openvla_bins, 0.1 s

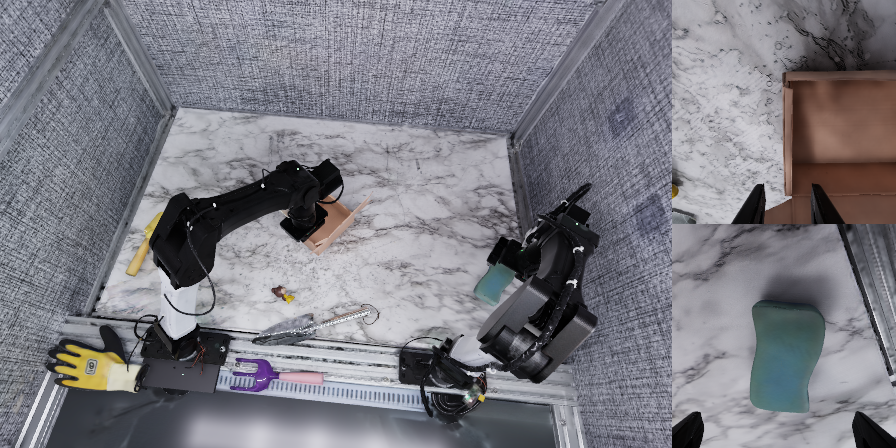R 415 116 866, -2 37 93, 83 53 -19, 91. L -76 26 926, 0 45 89, 69 -65 33, 29. Camera 915, 2 -46 -89

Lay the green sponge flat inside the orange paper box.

128 133 136 128 130 133 255 128 128 128 128 128 128 84
